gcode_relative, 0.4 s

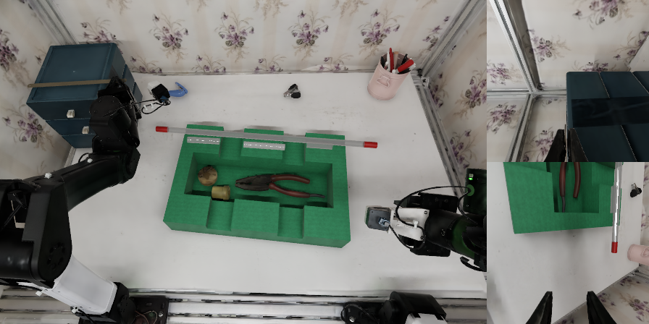R 183 -277 204, 51 20 -84, 86 -12 49, 32. L 507 341 226, 94 33 -1, -2 0 -100, 2. Camera 5 -5 748, 47 5 -88, 2 -100 -4

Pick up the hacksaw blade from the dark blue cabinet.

T1 G91 G1 X0.0 Y0.0 Z0.0 A0.0 B0.0 C0.0 S31.9
T2 G91 G1 X-8.5 Y-3.0 Z16.3 A0.0 B0.0 C0.0 S0.0
